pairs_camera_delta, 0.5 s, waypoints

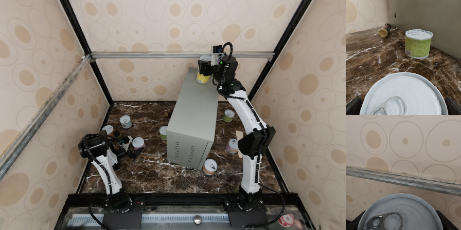R 181 -293 777, -30 -73 62, 95 -23 20, 75. L -226 186 925, 74 -39 55, 67 56 -49, 92. Camera 872, 1 -65 -76

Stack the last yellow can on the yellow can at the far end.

R: position x=-1 y=+7 z=+12 rotation rx=-1.4 ry=+0.5 rz=-0.5 grip=-14 | L: position x=+0 y=+0 z=+0
